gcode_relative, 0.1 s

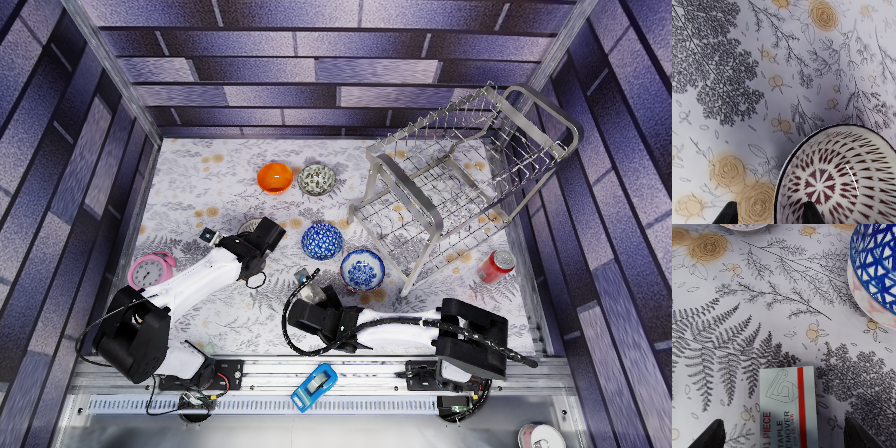R 180 40 58, 62 35 -71, 52 -86 3, 65. L 295 227 80, 47 37 -80, 83 -48 27, 37. Camera -86 -17 980, 46 -1 -89, 0 -100 1

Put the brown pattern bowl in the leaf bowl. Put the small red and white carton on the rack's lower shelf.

T1 G91 G1 X0.9 Y1.0 Z-6.8 A-0.1 B0.0 C0.3 S66.0
T2 G91 G1 X1.8 Y-0.8 Z-4.8 A-0.1 B-0.1 C0.1 S36.5
